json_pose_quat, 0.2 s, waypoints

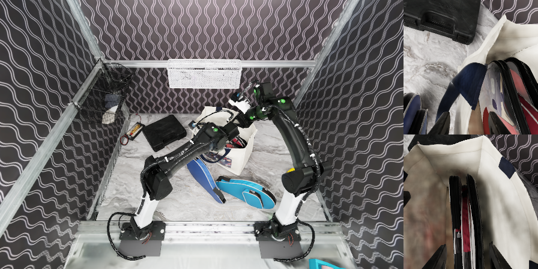R 416 -120 305, 40 53 -75, 78 -62 -2, 43. L 357 36 226, 62 32 -71, 67 -68 29, 41. Camera -123 38 883, 62 0 -79, 0 -100 0
{"right": {"position": [0.416, -0.120, 0.305], "rotation": [0.161, -0.844, -0.403, -0.314], "gripper": 0.043}, "left": {"position": [0.357, 0.036, 0.226], "rotation": [0.009, -0.835, -0.399, -0.379], "gripper": 0.041}}

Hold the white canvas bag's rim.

{"right": {"position": [0.417, -0.120, 0.306], "rotation": [0.159, -0.845, -0.400, -0.318], "gripper": 0.042}, "left": {"position": [0.356, 0.041, 0.233], "rotation": [0.009, -0.832, -0.400, -0.384], "gripper": 0.040}}
